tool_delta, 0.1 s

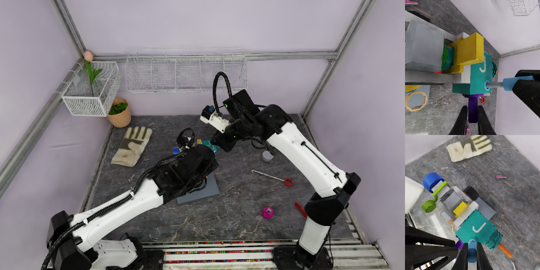R 43 555 428, -54 79 29, 53 5 85, 12. L 30 605 386, 39 56 73, 67 -72 19, 10. Camera 878, 0 77 63, 100 0 0

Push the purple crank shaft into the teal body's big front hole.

R499502499499504499488 L502500500499501498490
